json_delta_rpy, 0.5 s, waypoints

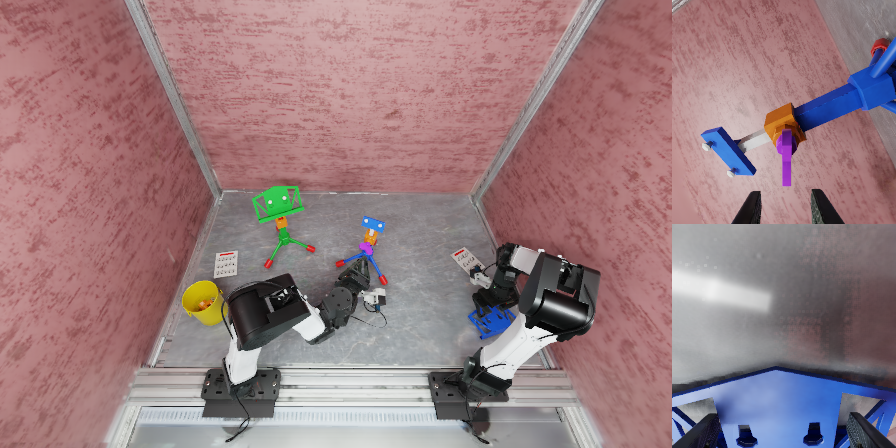R 211 -448 27, -25 -10 -96, 28 -96 2, 80. L 304 -18 163, 92 -39 2, 19 42 -89, 31. Camera -120 75 863, 63 -2 -78, 0 -100 3

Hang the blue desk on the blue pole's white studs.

{"right": {"position": {"x": -3.3, "y": 1.6, "z": -9.0}, "rotation": {"roll": 0.8, "pitch": 0.2, "yaw": 1.4}, "grip": 0.87}, "left": {"rotation": {"roll": -0.1, "pitch": -0.1, "yaw": 0.0}, "grip": 0.35}}
